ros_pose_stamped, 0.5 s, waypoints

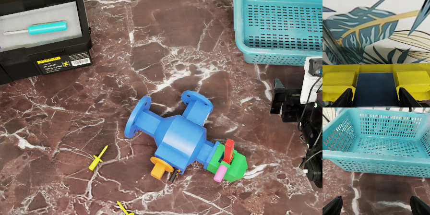R 402 -294 90, 91 -2 -42, -1 -100 3, 93. L 611 371 323, 87 20 -45, 22 -97 -1, 66. Camera 7 -2 857, 41 1 -91, 0 -100 -1
right_pose: {position: {x: 0.4017, y: -0.2940, z: 0.0899}, orientation: {x: 0.843, y: 0.007, z: 0.538, w: 0.016}}
right_gripper: {position: 0.0932}
left_pose: {position: {x: 0.6111, y: 0.3710, z: 0.3231}, orientation: {x: -0.846, y: -0.093, z: -0.521, w: 0.062}}
left_gripper: {position: 0.0662}

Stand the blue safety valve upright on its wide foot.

right_pose: {position: {x: 0.4017, y: -0.2940, z: 0.0900}, orientation: {x: 0.843, y: 0.007, z: 0.538, w: 0.016}}
left_pose: {position: {x: 0.5797, y: 0.3636, z: 0.3344}, orientation: {x: -0.850, y: -0.100, z: -0.514, w: 0.061}}
left_gripper: {position: 0.0801}
